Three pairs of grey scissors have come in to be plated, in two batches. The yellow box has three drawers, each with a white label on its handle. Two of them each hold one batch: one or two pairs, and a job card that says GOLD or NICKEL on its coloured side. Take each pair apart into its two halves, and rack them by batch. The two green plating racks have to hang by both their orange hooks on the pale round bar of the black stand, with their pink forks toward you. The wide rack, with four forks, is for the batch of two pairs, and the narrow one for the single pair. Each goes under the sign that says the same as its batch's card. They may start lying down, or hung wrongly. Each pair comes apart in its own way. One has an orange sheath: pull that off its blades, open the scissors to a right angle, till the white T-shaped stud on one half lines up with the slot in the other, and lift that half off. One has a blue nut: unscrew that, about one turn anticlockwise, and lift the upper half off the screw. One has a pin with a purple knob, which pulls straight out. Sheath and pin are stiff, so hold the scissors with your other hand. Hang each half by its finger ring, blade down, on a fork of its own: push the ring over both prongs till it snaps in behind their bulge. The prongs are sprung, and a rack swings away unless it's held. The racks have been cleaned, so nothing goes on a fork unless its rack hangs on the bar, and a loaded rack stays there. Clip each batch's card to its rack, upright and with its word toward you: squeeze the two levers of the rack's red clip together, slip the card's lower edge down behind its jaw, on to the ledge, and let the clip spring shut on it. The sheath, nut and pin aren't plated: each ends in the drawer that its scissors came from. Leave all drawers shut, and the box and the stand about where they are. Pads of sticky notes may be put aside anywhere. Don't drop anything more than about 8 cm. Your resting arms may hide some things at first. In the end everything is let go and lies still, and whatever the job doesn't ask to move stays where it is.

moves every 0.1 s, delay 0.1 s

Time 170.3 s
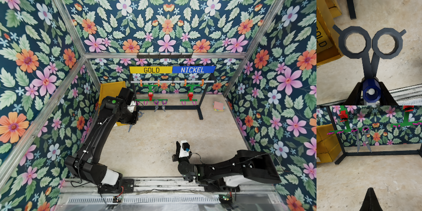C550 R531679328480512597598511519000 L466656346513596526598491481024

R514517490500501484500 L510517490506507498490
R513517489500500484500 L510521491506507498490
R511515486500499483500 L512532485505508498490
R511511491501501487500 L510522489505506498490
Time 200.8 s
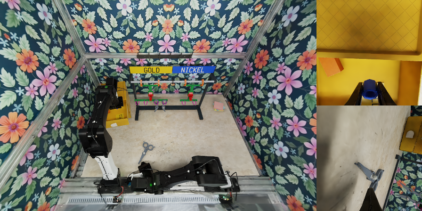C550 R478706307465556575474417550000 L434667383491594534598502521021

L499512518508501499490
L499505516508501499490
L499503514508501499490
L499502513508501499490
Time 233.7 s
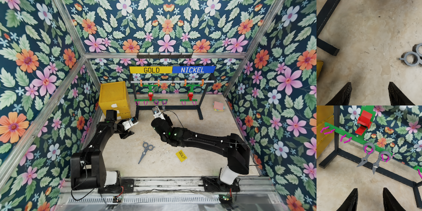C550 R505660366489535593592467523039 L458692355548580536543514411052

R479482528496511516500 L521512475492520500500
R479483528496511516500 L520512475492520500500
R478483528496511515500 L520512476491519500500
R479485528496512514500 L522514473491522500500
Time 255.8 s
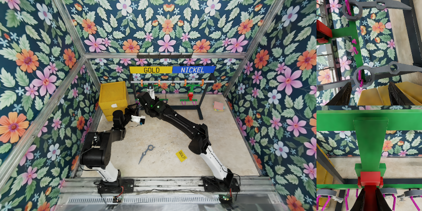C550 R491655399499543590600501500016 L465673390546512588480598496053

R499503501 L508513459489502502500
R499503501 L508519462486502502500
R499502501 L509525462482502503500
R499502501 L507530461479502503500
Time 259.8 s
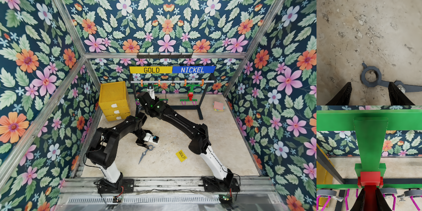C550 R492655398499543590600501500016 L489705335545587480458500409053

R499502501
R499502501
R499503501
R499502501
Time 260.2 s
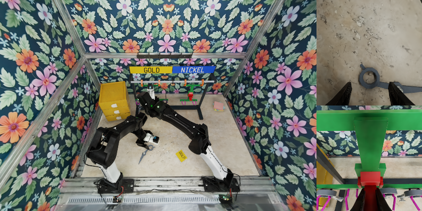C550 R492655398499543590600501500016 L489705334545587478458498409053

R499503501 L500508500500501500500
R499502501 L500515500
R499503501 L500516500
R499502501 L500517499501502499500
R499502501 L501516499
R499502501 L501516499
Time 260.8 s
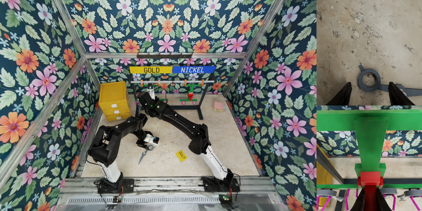C550 R492655398500543590600501500016 L489709334544587477458497409053

R499503501 L501513500
R499502501 L500512500
R499502501 L500512500
R499502501 L500513499
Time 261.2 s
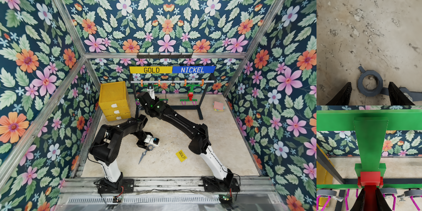C550 R492655398499543590600501500016 L489712334544587477457498410053

R499503501 L500514498
R499502501 L500511499
R499502501 L499508499
R499502501 L500505499
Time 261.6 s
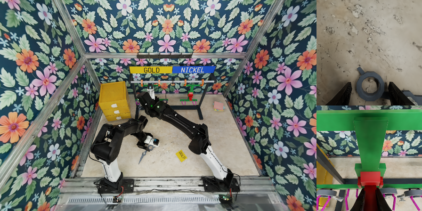C550 R492655398499543590600501500016 L489714334544586477457498410053

R499502501 L499505498
R499502501 L499504498
R499502501 L499504497
R499502501 L499504498
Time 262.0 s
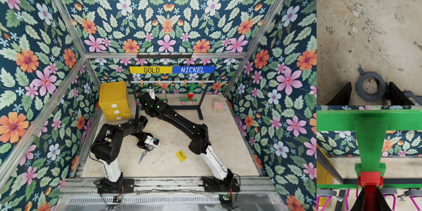C550 R492655398499543590600501500016 L489715334545586477457498410053

R499502501 L500502499
R499502501
R499502501 L500500500500501500475
R499502501 L500500500500500501475
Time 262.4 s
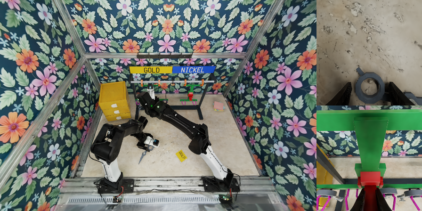C550 R492655398499543590600501500016 L489715334545586477456499410047

R499502501 L500500499500500501486
R499502501 L500500499500500501489
R499503501 L499500500500500501489
R499502501 L499500500500500501489
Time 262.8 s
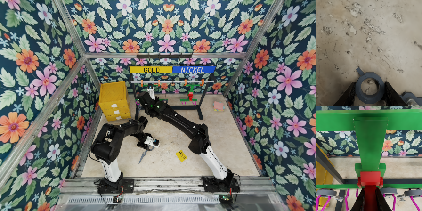C550 R492655398499543590600501500016 L489715333545586477456499410040

R499503501
R499502501
R499502501
R499502501
R499502501
R499502501
R499502501
R499502501
R499502501 L499488500
R499502501 L499476500
R499502501 L494458500505498498490
R499502501 L489444501510497495490
R499502501 L481442500516495493490
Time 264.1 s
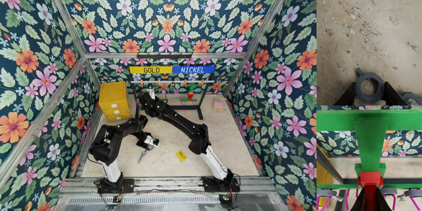C550 R492655398499543590600501500016 L489710333544587478456499410040

R499502501 L474449500519494492490
R499502501 L472461500521493492490
R499502501 L474468501521494492490
R499502501 L480470507523494491490
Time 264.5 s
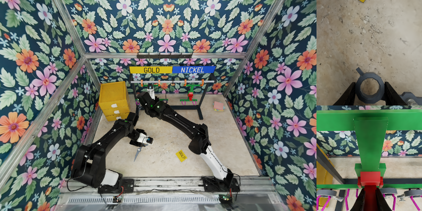C550 R492655398499543590600501500016 L481694333551586499463521409040

R499502501 L484470513524495490490
R499502501 L488472518526495489490
R499502501 L491471522527495488490
R499502501 L495472526528496488490
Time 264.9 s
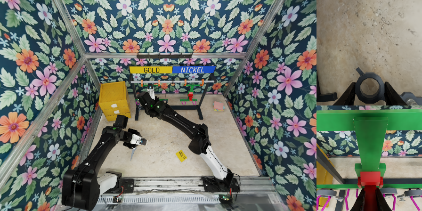C550 R492655398499543590600501500016 L474687334554582519471539412040

R499502501 L498471530529496488490
R499502501 L500471534531496488490
R499502501 L501471537531495488490
R499502501 L503470540532494488490
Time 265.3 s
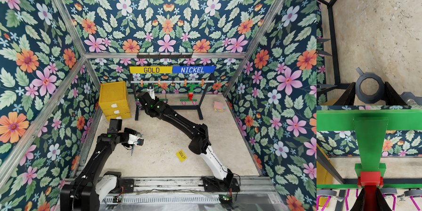C550 R492655398499543590600501500016 L471684339558572539480559421040

R499502501 L505468543533493487490
R499502501 L506467545534493487490
R499502501 L507464547536492487490
R499502501 L508461550537492488490
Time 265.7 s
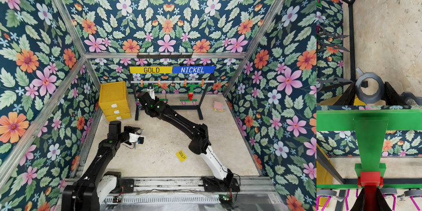C550 R492655398499543590600501500016 L472683349560554559492577437040

R499502501 L510461550537491488490
R499502501 L511457551539490488490
R499502501 L511453550540489488490
R499502501 L511449549542489487490
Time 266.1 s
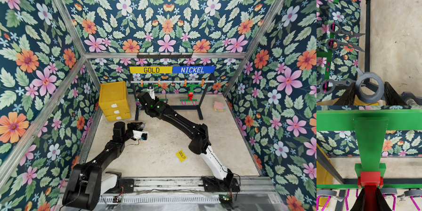C550 R492655398499543590600501500016 L475684359560539570500587451040

R499502501 L510444547543488486490
R499502501 L507442543540489487490
R499502501 L504440537537490488490
R499502501 L501440531532492489490
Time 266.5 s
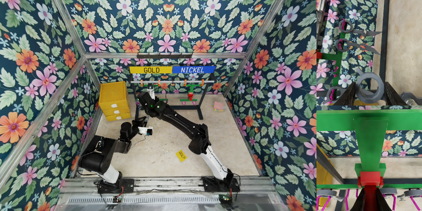C550 R492655398499543590600501500016 L481685372556519581508596472040

R499502501 L499444522527494490490
R499502501 L497452516521496492490
R499502501 L497460513517497493490
R499502501 L497466512513498494490
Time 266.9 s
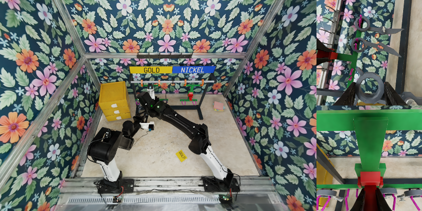C550 R492655398499543590600501500016 L482678381552501585513599490040

R499502501 L496471512511498495490
R499502501 L495473511510498495490
R499502501 L496475511509498496490
R499502501 L496477511509498496490
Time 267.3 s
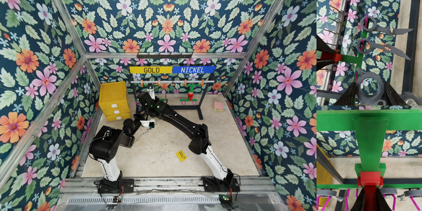C550 R492655398499543590600501500016 L483676384552498585515599493040

R499502501 L495478509509498496490
R499502501 L494479506508498496490
R499502501 L494479503508498496490
R499502501 L494477503508498496490
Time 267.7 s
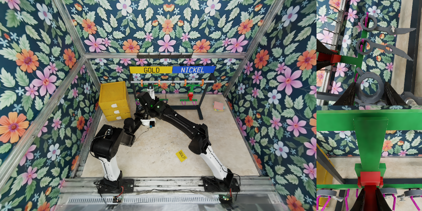C550 R492655398499543590600501500016 L484676386552498585515599494040

R499502501 L494477503508498496490
R499502501 L493477503508498496490
R499502501 L494478502508498496490
R499502501 L496481501507499497490
R499502501 L498485500506500498490
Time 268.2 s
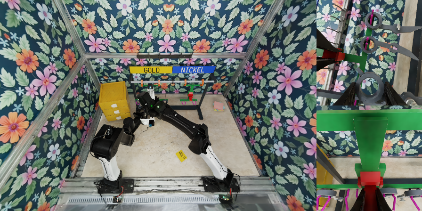C550 R492655398499543590600501500016 L482674387551494586517599497040

R499503501 L499490500504500499490
R499502501 L499494499
R499502501
R499502501
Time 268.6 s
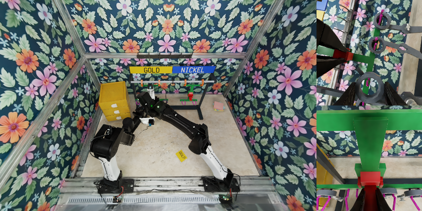C550 R492655398499543590600501500016 L482671387551490586518598501040

R499502501
R499502501
R499503501 L500500502500499500490
R499502501 L499500505501498499490
R499502501 L498499507501497499490
R499502501 L498500509502497498490
R499502501 L498503510501496498490
R499502501 L498507510500496498490
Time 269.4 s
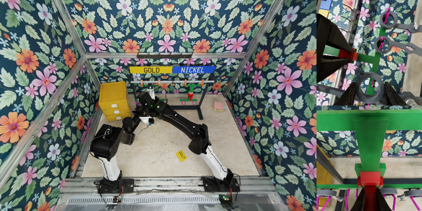C550 R492655398499543590600501500016 L482668388549486586520598505040

R499502501 L498508507499497499490
R499502501 L500507505
R499502501 L500507503
R499502501 L501508503
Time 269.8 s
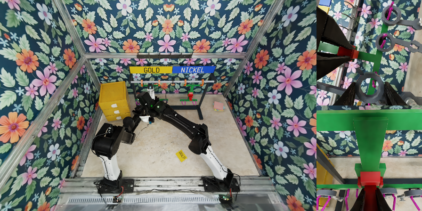C550 R492655398499543590600501500016 L481668390547485587521598506040

R499503501 L501509503
R499502501 L501509503
R499502501 L501508502
R499503501 L501505501
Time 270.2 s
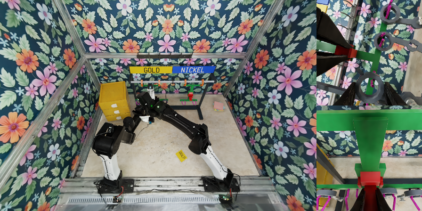C550 R492655398499543590600501500016 L481669390547485587521598505040

R499502501
R499502501
R499503501
R499502501
R499502501
R499502501 L502500499
R499503501 L503501499
R499502501 L503501499
R499502501 L503501499
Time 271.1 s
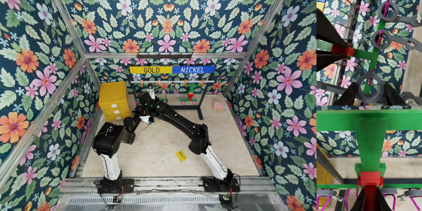C550 R492655398499543590600501500016 L480670391546486588521598505040

R499502501 L502501499
R499502501 L502500499
R499502501 L502500499
R499502501
R499502501
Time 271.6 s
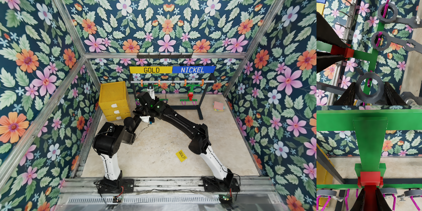C550 R492655398499543590600501500016 L481670390546486588521598505040

R499502501
R499502501
R499502501 L500500503
R499503501 L500500506
R499503501 L500500508
R499502501 L499501509
R499502501 L499502510
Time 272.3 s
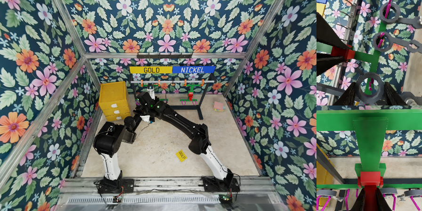C550 R492655398499543590600501500016 L482669392546485587521598506040

R499502501 L499503510
R499502501 L500505507
R499502501 L499506504
R499502501 L499504502
